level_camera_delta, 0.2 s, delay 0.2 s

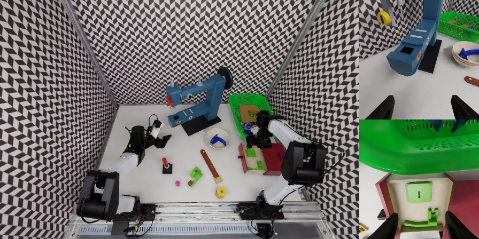R 413 789 425, 5 100 0, 100 -5 -5, 70. L -97 714 484, 63 35 70, 74 1 -67, 74. Camera 884, -1 78 63, 100 2 0

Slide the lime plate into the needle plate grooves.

R497506504500500504501 L500500500500500500501
